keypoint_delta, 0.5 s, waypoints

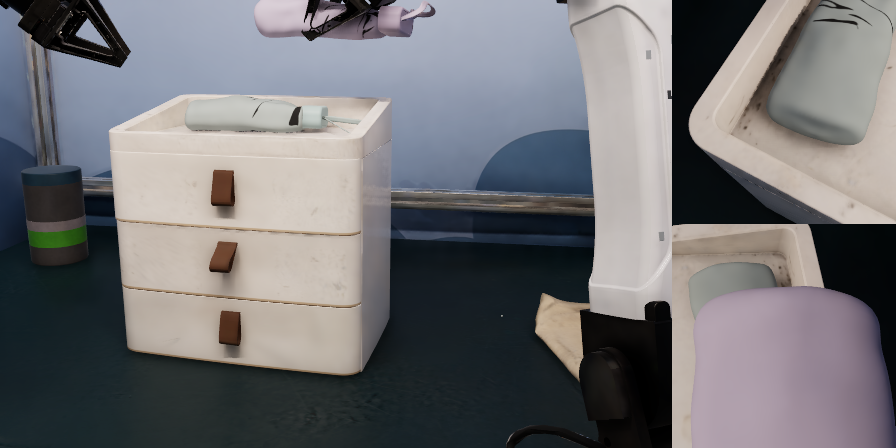R -13 -29 760, -61 68 40, 41 -17 90, 47. L -243 -1 790, 75 63 22, 21 9 -97, 67. Camera 314, 0 24 97, 100 0 0

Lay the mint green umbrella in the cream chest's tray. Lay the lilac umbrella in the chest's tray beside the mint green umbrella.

R468513484506500489473518440 L479508487502496494494514493
